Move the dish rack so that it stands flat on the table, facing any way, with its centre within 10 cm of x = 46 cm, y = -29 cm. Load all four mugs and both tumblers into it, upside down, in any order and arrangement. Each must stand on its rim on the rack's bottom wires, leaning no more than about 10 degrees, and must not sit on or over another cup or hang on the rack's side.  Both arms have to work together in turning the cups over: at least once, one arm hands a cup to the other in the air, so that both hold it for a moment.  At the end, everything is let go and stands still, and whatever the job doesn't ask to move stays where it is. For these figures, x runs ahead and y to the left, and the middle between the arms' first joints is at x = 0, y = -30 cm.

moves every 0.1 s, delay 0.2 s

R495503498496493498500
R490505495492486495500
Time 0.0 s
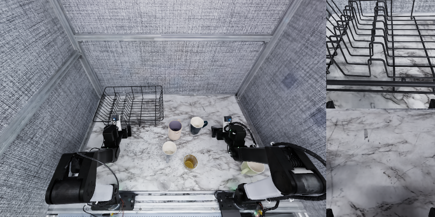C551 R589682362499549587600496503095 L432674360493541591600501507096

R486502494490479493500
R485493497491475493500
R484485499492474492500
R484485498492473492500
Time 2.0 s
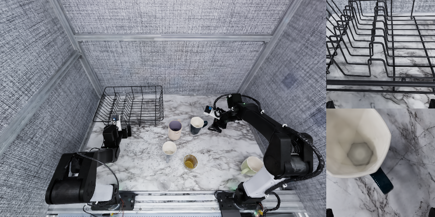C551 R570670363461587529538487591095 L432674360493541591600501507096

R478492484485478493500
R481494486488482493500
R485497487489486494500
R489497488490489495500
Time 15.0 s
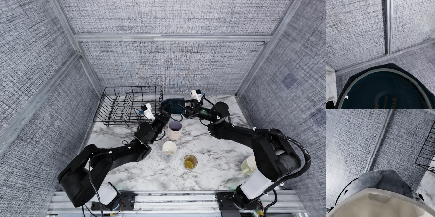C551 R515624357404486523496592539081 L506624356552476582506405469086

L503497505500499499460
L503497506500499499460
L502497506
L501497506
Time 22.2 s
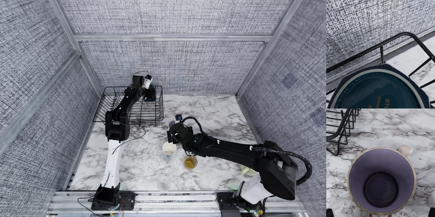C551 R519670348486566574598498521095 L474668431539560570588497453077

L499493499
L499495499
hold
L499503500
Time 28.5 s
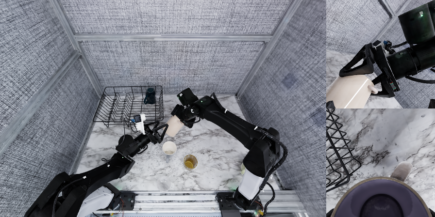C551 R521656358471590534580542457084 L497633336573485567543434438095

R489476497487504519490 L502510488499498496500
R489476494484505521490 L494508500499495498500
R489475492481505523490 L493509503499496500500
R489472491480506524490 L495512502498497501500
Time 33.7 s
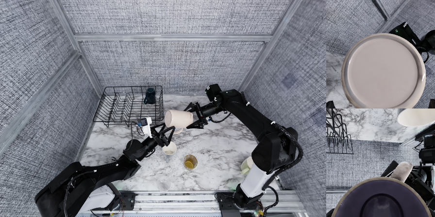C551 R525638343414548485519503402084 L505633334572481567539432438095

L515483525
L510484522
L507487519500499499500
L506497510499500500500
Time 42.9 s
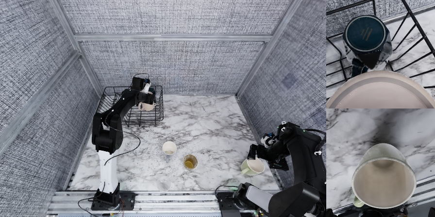C551 R615666301499600498592500460095 L471661408524572565595498468086

L501541504497492501490
L500542502497494502490
L499539501497496502490
L499536500497497502490
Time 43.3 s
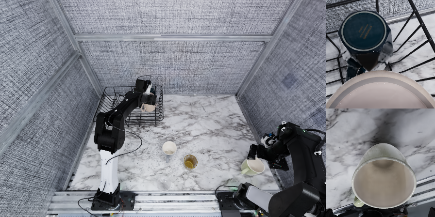C551 R615666301499600498592500460095 L473665409520572566597497475086

L501523502499498501490
L503512505501499501490
L503511504501499501514
L503512504501499501510
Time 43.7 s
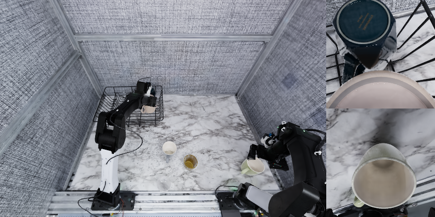C551 R615666301499600498592500460095 L473669409519573566597497476086

L502512503500499502510
L501517499498498502500
L500521496496498503500
L499524494494498503500
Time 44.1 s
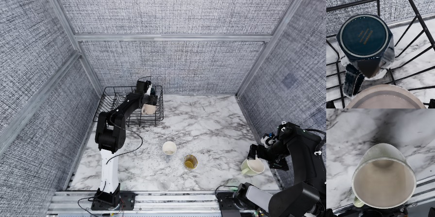C551 R615666301499600498592500460095 L474666411520569570597497475095

L499525493494499503500
L498524493494499502500
L497525493493499502500
L497524493493499501500
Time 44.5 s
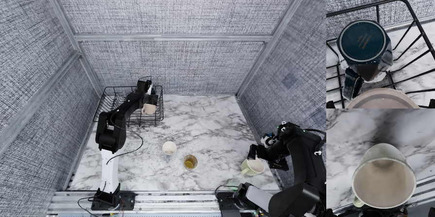C551 R615666301499600498592500460095 L474666411519568571597498476095

L495516487492499502500
L493506481491499502500
L492487482495497501500
L492470485499496500500
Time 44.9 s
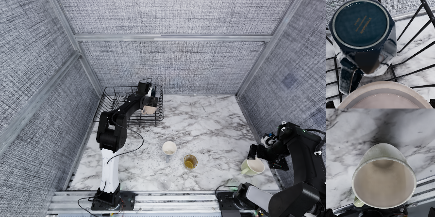C551 R615666301499600498592500460095 L474671410517572567597498477095

L497459480504490500500
L502450474508484501500
L513453468511482501471
L521458468512482500471
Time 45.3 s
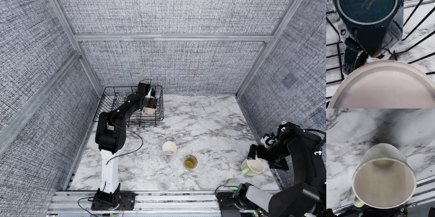C551 R615666301499600498592500460095 L472670405512576564598499482095

L524466470512483499484
L526469476512487498469
L525471480512490497469
L528473483511495494469
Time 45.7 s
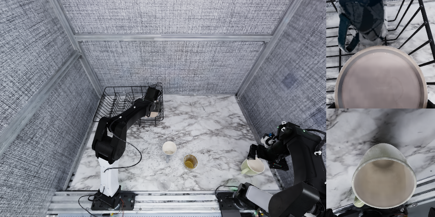C551 R615666301499600498592500460095 L480666393499573568600505497083

L531474485510498493490
L529474490509501492490
L529476491508502491490
L529477490506504491490
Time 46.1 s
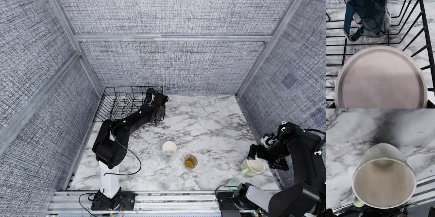C551 R615666301499600498592500460095 L483666387489570571599510506083

L529478489506504491490
L529479489505505491490
L528480489504506491490
L527480490504506491490
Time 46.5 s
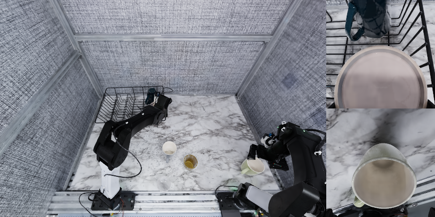C551 R615666301499600498592500460095 L486666385488568573599509508083

L526481490504506491490
L526482489503506491490
L525481492504506491490
L523481494503506491490
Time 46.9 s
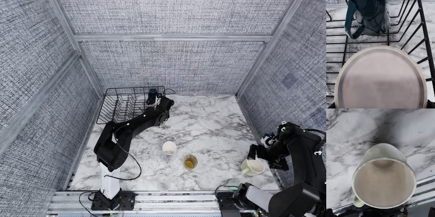C551 R615666301499600498592500460095 L488666383488567573599509508083

L521481495503506491490
L520480496503506491490
L520480496503506491490
L520480496503506492490
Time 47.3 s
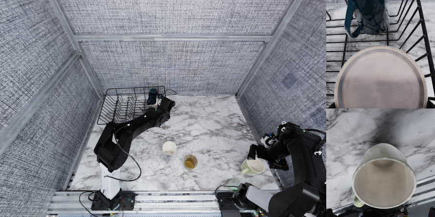C551 R615666301499600498592500460095 L490666382488567573599508508083

L519481496503506492490
L516482499504505493490
L510483502504503495490
L504487505504500497490
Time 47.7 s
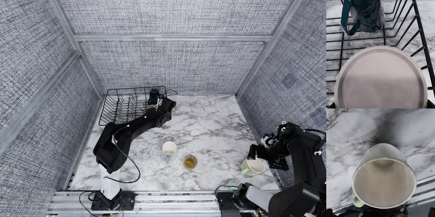C551 R615666301499600498592500460095 L493665380494568573600505504083

L499489507504499499490
L496491507504498500490
L496491507504498500490
L496491507504498500490
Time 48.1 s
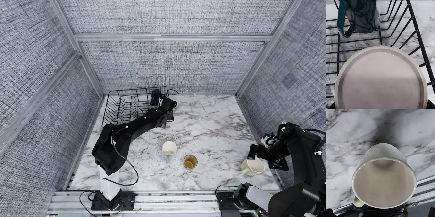C551 R615666301499600498592500460095 L496664379499569573600501501083

L495492506504498500490
L495493505503498500490
L496493505503498500490
L496494505503498500490
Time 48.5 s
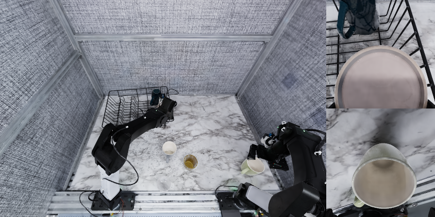C551 R615666301499600498592500460095 L496663379500568573600500501083

L496496504502498501490
L496497504
L497497503
L497498502
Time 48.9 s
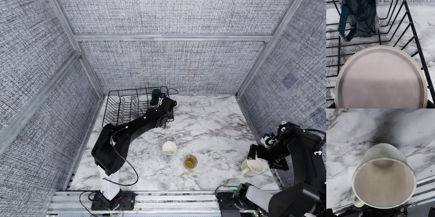C551 R615666301499600498592500460095 L496662380499567574600500501083

L498499501
hold
L498502499
L498503498
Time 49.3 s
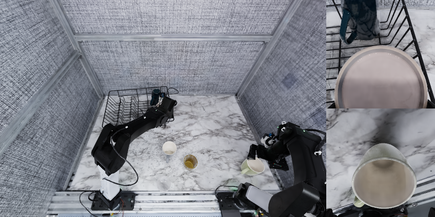C551 R615666301499600498592500460095 L496661380499565576600499502083

L498503498
L498504498
L495496510502500499490
L493488522505500496490
L488491529506499496490
L487496532505499496490
L488507531504500498490
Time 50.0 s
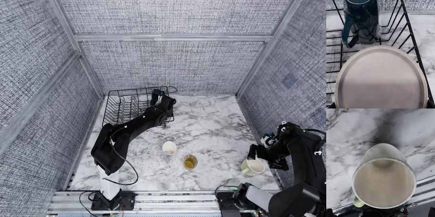C551 R615666301499600498592500460095 L495658383500563577600497503082

L491518528501501499490
L495529525
L497534522498502500490
L499532518
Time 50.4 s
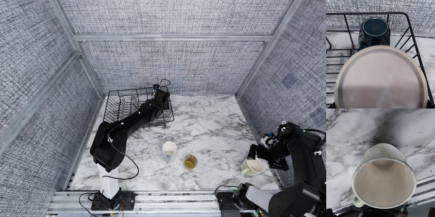C551 R615666301499600498592500460095 L489654392499558582600493507082

L501528514
L503525510
L503524508500502500490
L503525507
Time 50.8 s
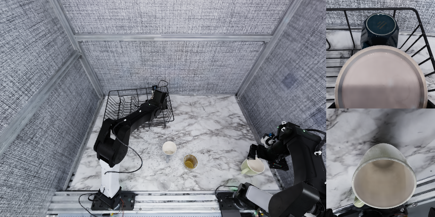C551 R615666301499600498592500460095 L487659396498558581599493507082

L502529505498502501490
L501532504497502501490
L500534502496501502490
L500534501495501502490
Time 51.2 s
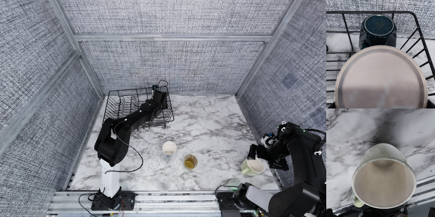C551 R615666301499600498592500460095 L487659397499557582599492507082

L499533501495501502490
L499531500495501502514
L499529500496501501514
L499528500496501501512
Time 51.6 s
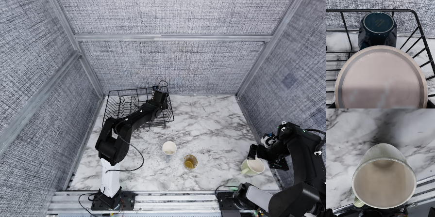C551 R615666301499600498592500460095 L488661398499557582599492507083

L498534496493502503500
L497539493490502504500
L497539491490502504500
L498534491490502504500
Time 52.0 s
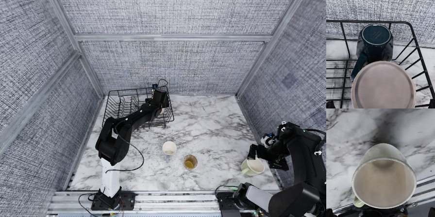C551 R615666301499600498592500460095 L488658400500552585599489507095

L500522492493502502500
L501508496496501501500
L500503497
L500502498
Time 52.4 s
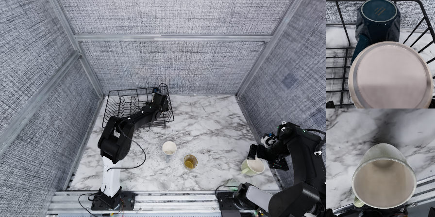C551 R615666301499600498592500460095 L487667398499558581600493506095

hold
hold
L501498501
L501497501
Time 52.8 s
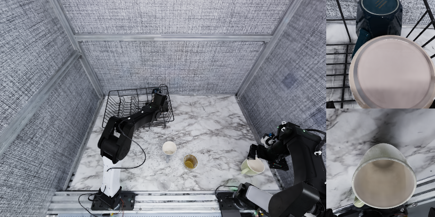C551 R615666301499600498592500460095 L487668397499560580600494506095

L501497501
L501497501
L501497501
L501497501
L501497501
L501497501
L501497501
L501497501
L500498501
L500498501
L500498501
L501498501
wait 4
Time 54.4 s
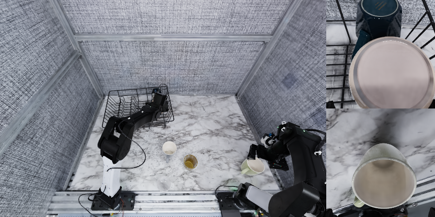C551 R615666301499600498592500460095 L487667398499560580600494506095

L500493492
L500485483499498501500
L502479471498496502500
L506473460497495502500
L516473456497494503500
L522481456495493503500
L519492461494493504500
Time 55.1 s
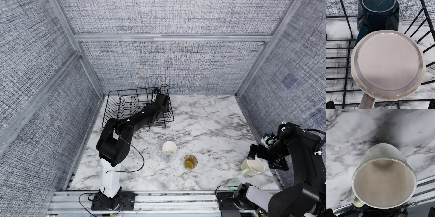C551 R615666301499600498592500460095 L489663392496561579600495508095

L522493468495494503483
L520494474497495503483
L520494479498496503491
L517500482498496503500
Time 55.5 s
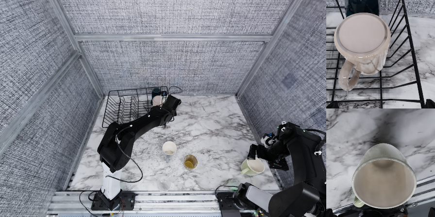C551 R615666301499600498592500460095 L500659382494564577599497510083

L510506485497497504500
L506510488497497504484
L505510491497497504484
L506508493498497503491
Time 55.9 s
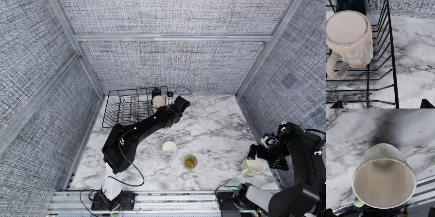C551 R615666301499600498592500460095 L507657377494564577599497511075

L506508492498498503500
L505508492498498503500
L504507493498498503500
L504506494499498503500
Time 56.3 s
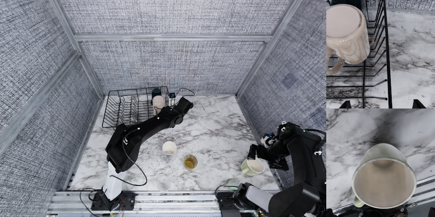C551 R615666301499600498592500460095 L510658376493565576599497512063

L503506493499499504500
L501506493499499504500
L499505495499499503500
L497505496499498503500
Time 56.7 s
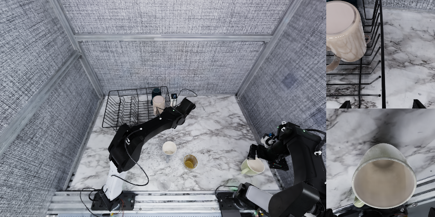C551 R615666301499600498592500460095 L513659375493565576599497512063

L496505496499498503500
L496504496499498503500
L496505496499499503500
L497504496499499503500
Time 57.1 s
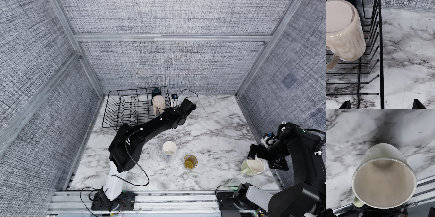C551 R615666301499600498592500460095 L513659375493565576599497512063

L498504497
L499504497
L499503499
hold
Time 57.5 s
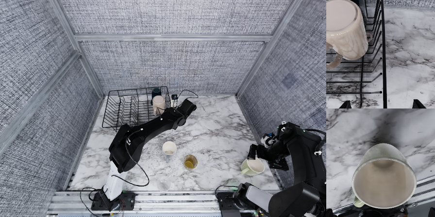C551 R615666301499600498592500460095 L512659374491565575599499513063

hold
hold
L499507509
L499515517501500498500
L499521524501501498490
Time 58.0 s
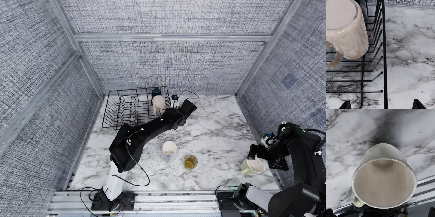C551 R615666301499600498592500460095 L512660374490565575599500513063

L499522528502501498490
L497518526501501498492
L498514521
L501507516500502498491
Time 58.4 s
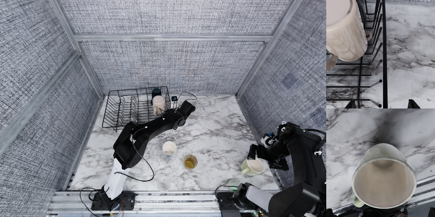C551 R615666301499600498592500460095 L512667379488565575599501514052

L502502514501502497492
L505498510501503498460
L506496507501503498460
L505495505501503498476
